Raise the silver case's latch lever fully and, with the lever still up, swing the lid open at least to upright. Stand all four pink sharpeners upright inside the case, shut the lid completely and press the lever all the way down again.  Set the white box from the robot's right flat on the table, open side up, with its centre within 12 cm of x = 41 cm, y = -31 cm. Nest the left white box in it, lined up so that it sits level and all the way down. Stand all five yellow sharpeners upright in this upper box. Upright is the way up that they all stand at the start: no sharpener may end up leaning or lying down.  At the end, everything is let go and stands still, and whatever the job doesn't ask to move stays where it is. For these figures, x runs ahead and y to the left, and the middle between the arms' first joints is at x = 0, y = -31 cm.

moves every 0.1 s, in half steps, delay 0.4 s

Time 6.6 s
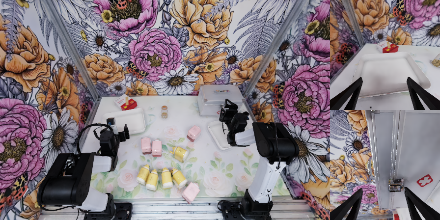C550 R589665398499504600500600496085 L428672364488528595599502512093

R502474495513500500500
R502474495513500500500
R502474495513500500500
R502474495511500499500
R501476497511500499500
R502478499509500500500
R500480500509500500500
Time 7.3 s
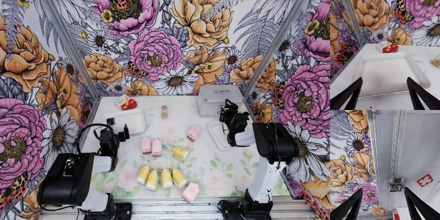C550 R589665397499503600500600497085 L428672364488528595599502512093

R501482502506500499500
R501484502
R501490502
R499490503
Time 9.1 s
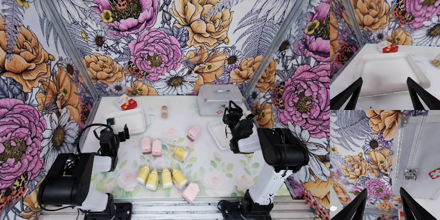C550 R589649387499489599500599511057 L428672364488528595599502512093

R499628547408500499500
R498642532419498498500
R497654504430498499500
R497638508439498499500
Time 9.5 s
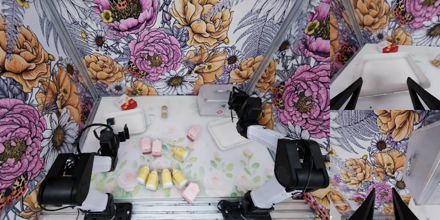C550 R590631397500502600499600498035 L428672364488528595599502512093

R496610511448498499500
R496586509457498499500
R496582506463498498500
R496590500466498499500
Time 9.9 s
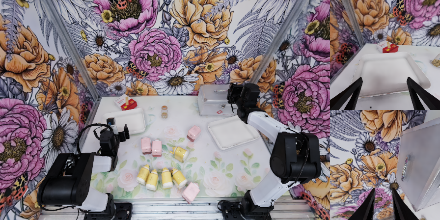C550 R590635405500522598499598478035 L428672364488528595599502512093

R495592503466498499500
R495590503468498498500
R496582504470498499500
R495578503470498499500
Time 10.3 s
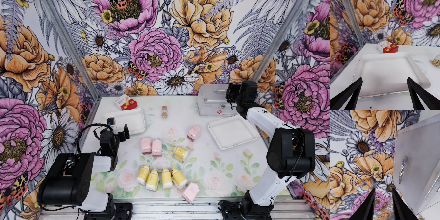C550 R590639409500530595499595470035 L428672364488528595599502512093

R495578503472498498500
R494576496470498499500
R494576492470498499500
R495572489472498498500
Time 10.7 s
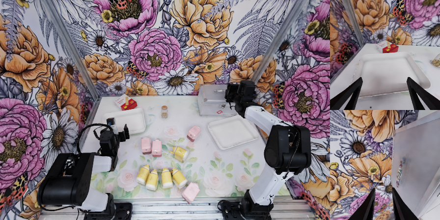C550 R590642412500532595499595468035 L428672364488528595599502512093

R494572487472498498500
R494574487472498498500
R494574487472498498500
R496570487473498500500
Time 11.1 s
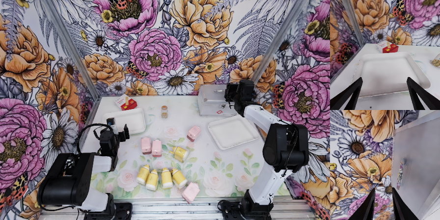C550 R591642413500532595499595468035 L428672364488528595599502512093

R497556486478498500500
R498538487482500500500
R499522489488500499500
R499514494491500500500
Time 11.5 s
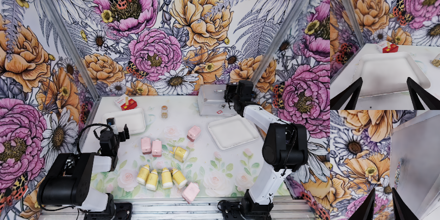C550 R590645413500535594499594465035 L428672364488528595599502512093

R498506496
R500498500
R501496502
R501494502
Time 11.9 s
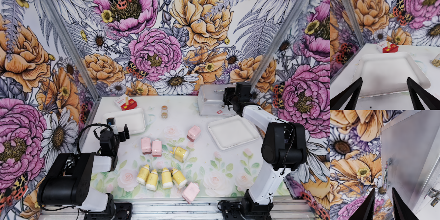C550 R590651412500543590500590457035 L428672364488528595599502512093

R501496502
hold
hold
R499502512
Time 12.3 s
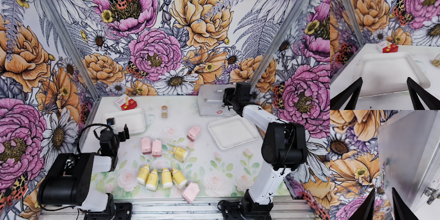C550 R590652411500545590500590455035 L428672364488528595599502512093

R500506522
R497510530
R497514530
R497516530
R497514530
R499510521
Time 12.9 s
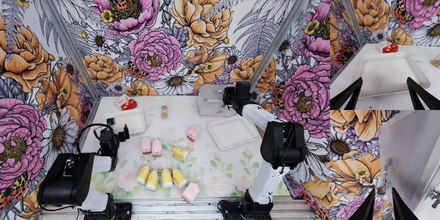C550 R590652414500544590500590456035 L428672364488528595599502512093

R500508509
R500506500
R502504499
R502504499500502500473
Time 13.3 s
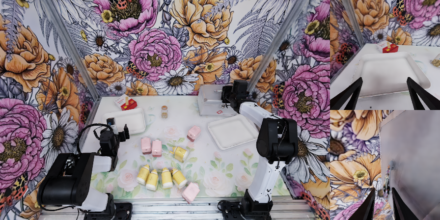C550 R589653419499543590500590457035 L428672364488528595599502512093

R502504499500502500473
R502504499500502500486
hold
hold
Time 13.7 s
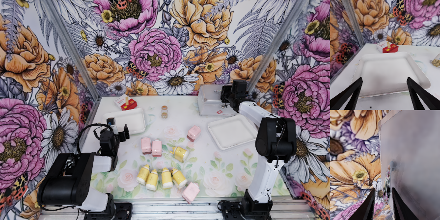C550 R589654419499544590500590456028 L428672364488528595599502512093

hold
R502452504507502501504
R502404508512500501500
R502368517503500501500
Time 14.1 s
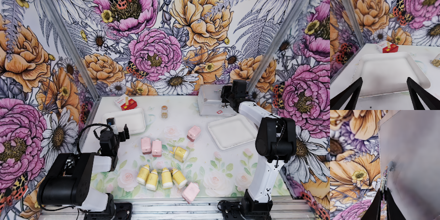C550 R589654419499544590500590456012 L428672364488528595599502512093

R502334526496500500500
R502336526507500501500
R501348515521500501500
R500364509522498500500
R499366516518498500500
R501360524522498500500
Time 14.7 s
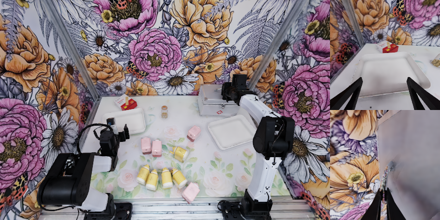C550 R589651421500557582499582443012 L428672364488528595599502512093

R500356527530498501500
R499358521536498500500
R501358520538498501500
R500358522540498500500
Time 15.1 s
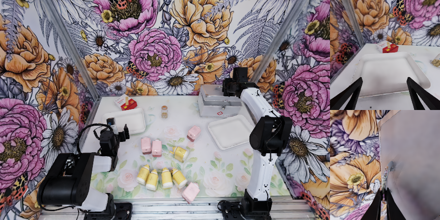C550 R589649421500564577499577436012 L428672364488528595599502512093

R500358522542498499500
R501358524543498501500
R501358524543498501500
R501358524543498501500
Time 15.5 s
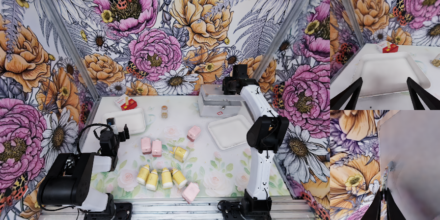C550 R589649422500567574499574433012 L428672364488528595599502512093

R501400524534498501500
R500452518522498500500
R498500514509498500500
R497508513507498501500
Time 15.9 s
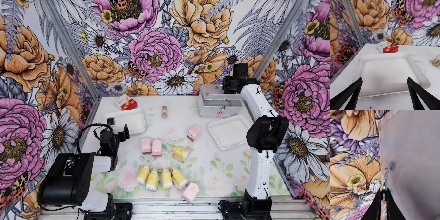C550 R589646422500566575499575434012 L428672364488528595599502512093

R501498515509498500500
R500488518512498501500
R499488512509498500521
R497490504504498500521
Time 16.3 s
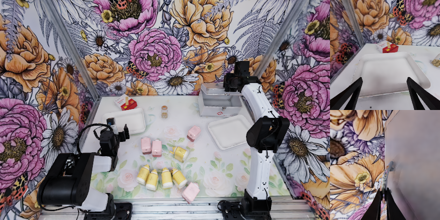C550 R589642423500563577499577437012 L428672364488528595599502512093

R498498479496498500514
R498542443476498501500
R497564419471498501500
R494574407471498501500
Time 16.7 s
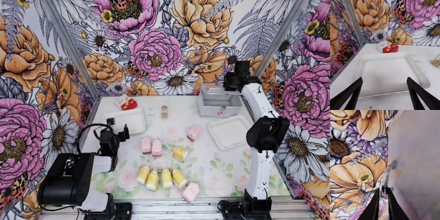C550 R589638425500558581499581442025 L428672364488528595599502512093

R489602403480498501518
R485618407489498501518
R485630438485498501510
R483632448489500501500
